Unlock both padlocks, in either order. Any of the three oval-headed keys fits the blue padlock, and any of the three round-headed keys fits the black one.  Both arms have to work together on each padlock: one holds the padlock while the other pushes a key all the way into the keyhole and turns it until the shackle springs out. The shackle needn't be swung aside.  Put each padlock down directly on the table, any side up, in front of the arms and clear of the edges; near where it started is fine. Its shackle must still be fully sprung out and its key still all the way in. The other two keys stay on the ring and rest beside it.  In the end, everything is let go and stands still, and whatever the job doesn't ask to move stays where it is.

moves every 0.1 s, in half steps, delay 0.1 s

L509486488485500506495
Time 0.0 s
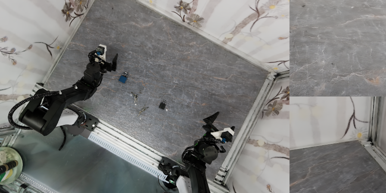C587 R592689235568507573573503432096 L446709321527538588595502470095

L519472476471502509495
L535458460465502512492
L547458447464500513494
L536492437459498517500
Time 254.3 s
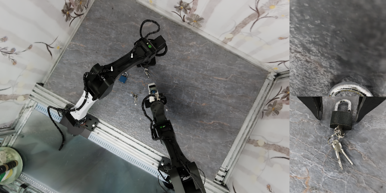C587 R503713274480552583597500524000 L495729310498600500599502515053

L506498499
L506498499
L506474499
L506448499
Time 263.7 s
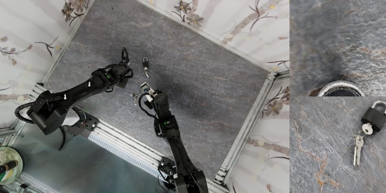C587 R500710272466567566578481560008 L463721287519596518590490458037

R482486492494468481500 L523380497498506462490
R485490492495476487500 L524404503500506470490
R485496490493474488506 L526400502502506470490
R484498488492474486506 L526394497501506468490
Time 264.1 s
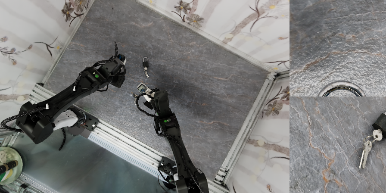C587 R498708271464571560569476569011 L464710286531594514588477458037

R481494490491470484500 L526378497502506462490
R485498492493476488500 L524394503505504468490
R485506490491476487500 L527392499505506468490
R484516484489474483500 L526390493502506467490
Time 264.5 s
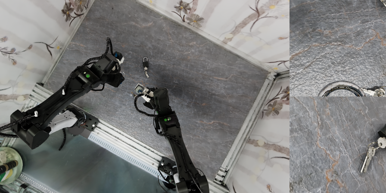C587 R497705271462574556559473576013 L465700284541590511585466459037

R481514485488470482500 L525374491502506462490
R483518489488476486500 L523390497505504468490
R481522485486476487505 L524388494505504468490
R480526479484474484505 L525386487502504467490
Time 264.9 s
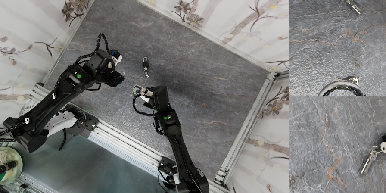C587 R496704270462577551550470581016 L466689282551586508580456460037

R476522481485470481500 L524372485501504461490
R480522484488476486500 L522388490506502465490
R481524481485476485500 L522386486505504463490
R484528479484474484500 L523384479503504464490
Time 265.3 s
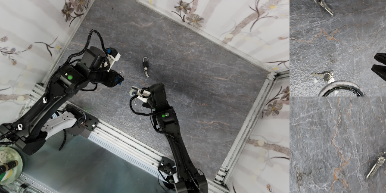C587 R494703269463581546538469587018 L467679280560580506575447461037

R479524482485470481500 L524368478501504461490
R483524482486476487500 L523384483506504465490
R484526479485476485506 L523384479505504463490
R486528478484474484506 L521384472501504461490
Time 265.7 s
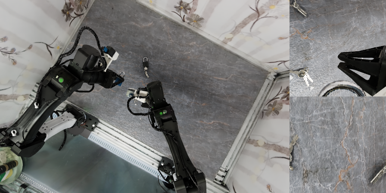C587 R492703268464584540527468591020 L469668278568573504569437463037

R482526480485470481500 L524368469501504456490
R485526481485476485500 L520382478507504462490
R488530477483476482500 L520378471506504460490
R490532478482476480500 L522378465505504459490
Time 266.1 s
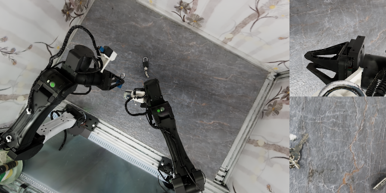C587 R490703267465587534514469594023 L471658274576564501561428466037

R488532477483472477500 L526366461504504452490
R489534476484470475505 L530354454505504447490
R493534474483468473505 L536346449507506442490
R496536475483470473500 L536352449508508443490
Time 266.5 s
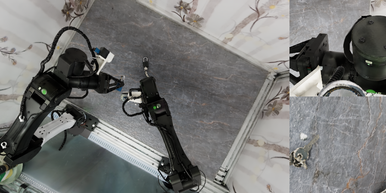C587 R487703267468591527499471596028 L473648269585553500551418472037

R497538474482468471500 L538356448507508442490
R501540472481466469500 L539364442504506441490
R502538474481470474500 L534382450505506447490
R505540472480470472500 L532390451504504445490
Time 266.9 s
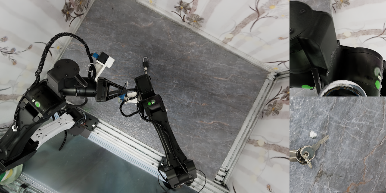C587 R485705266473594521483474595028 L478636261593536496534409475037

R507540471480472472500 L530396459507500446490
R506540474481472474500 L528402460507498446490
R506538474481478478500 L520402473511496453490
R508538473482480480500 L515404481513494452490
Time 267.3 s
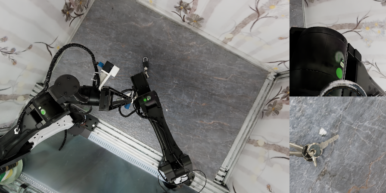C587 R485706265479596516470478593028 L483633254597523493521404480037

R509536475482482480500 L511410483514494454490
R507536476485484481500 L508418477513496457490
R506536478485486481500 L506416478514496458490
R508534477483486482500 L504412482514496458490
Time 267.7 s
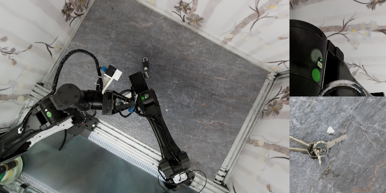C587 R485707265483598513463481591028 L486633251599515494514403482037

R507534480484488484500 L501414481514496458490
R509534479484488484500 L499416482512496459490
R509534475484488484500 L497416481513496461490
R507532476485490485500 L495418487514496463490
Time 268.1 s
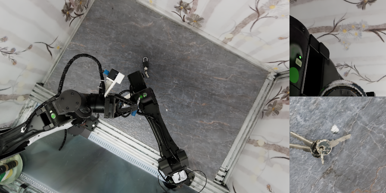C587 R485708265485598512458483589028 L488632249599509494508402482037

R506530478486492487500 L491420491514496467490
R505528479485494490500 L488424495513496470490
R505528479485496490500 L487424493514498472490
R505528479485496490500 L486426492513498473490
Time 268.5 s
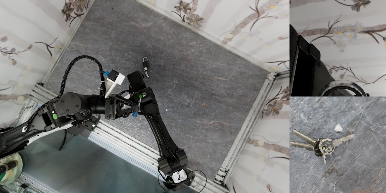C587 R485709265487599511456485589028 L489631249600507495506402482037

R505526479488496491500 L486426492513498473490
R506516485492498493500 L486430492513500474490
R505504493 L490440494511500478490
R504500498 L494452497509500484490
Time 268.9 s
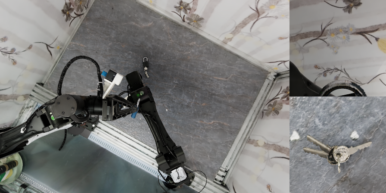C587 R486712262491599505454491589028 L488626248600500496500402479037

L496466497507500487490
L496476497505500493490
L499488498
L499496498
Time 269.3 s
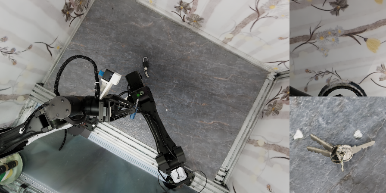C587 R486712262491599505454491589028 L487622248600495496494403477037

hold
L501504502
L501504502
L501504502
L501504502
L501506502
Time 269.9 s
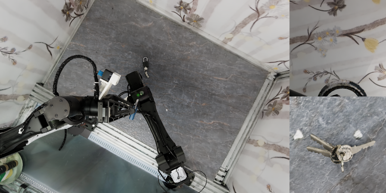C587 R486712262491599505454492589028 L487621248600495496494403476037

L501506502
L501506502
L500506500
R489516506496502493500 L502506499
R481532510491504484500 L502506499
R481548506490504481500 L500504500
R490556490485506481500 L500504500
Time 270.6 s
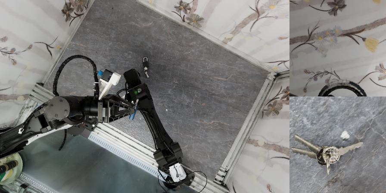C587 R482716266494600506454492588028 L487622248600495496494403476037

R502542478486506483500
R506526485492506489500
R506518490496504493500
R504518491498504496500
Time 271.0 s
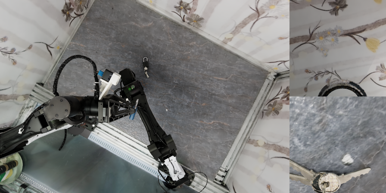C587 R482722265500600501455499589028 L487622248600496496495403476037

R503522489
R503522489
R501518490
R501518493
